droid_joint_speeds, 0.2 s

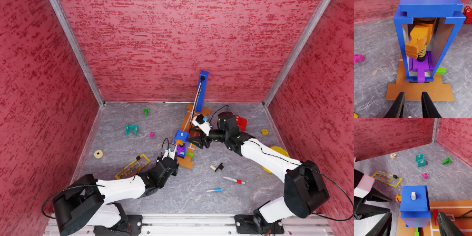R joints 27 87 59 -3 -39 -17, 333 -16 215, 30 86 -42, 93 -36 -5, 60. L joints -53 76 27 17 -29 -17, 273 73 112, 83 -31 -47, -36 -93 -1, 22. Camera -127 61 893, 64 -1 -77, 0 -100 1

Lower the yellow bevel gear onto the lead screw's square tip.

[-0.09, -0.14, -0.24, 0.15, 0.19, 0.14, 0.26, 0.36, -0.42, -0.01, -0.38, 0.38, 0.22, 0.76]
